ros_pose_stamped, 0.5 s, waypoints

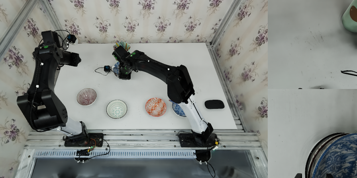R 369 115 92, 30 32 -90, 95 0 32, 27. L 375 344 223, 60 -17 -78, -26 -97 0, 18. Camera -179 29 818, 52 1 -85, 0 -100 -1
right_pose: {position: {x: 0.3691, y: 0.1147, z: 0.0924}, orientation: {x: 0.672, y: 0.706, z: 0.226, w: 0.000}}
right_gripper: {position: 0.0274}
left_pose: {position: {x: 0.3746, y: 0.3436, z: 0.2227}, orientation: {x: 0.935, y: -0.123, z: 0.329, w: 0.046}}
left_gripper: {position: 0.0178}

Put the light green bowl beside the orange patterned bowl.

right_pose: {position: {x: 0.3635, y: 0.1101, z: 0.0954}, orientation: {x: 0.669, y: 0.708, z: 0.224, w: -0.005}}
right_gripper: {position: 0.0275}
left_pose: {position: {x: 0.3747, y: 0.3436, z: 0.2225}, orientation: {x: 0.935, y: -0.123, z: 0.330, w: 0.045}}
left_gripper: {position: 0.0176}
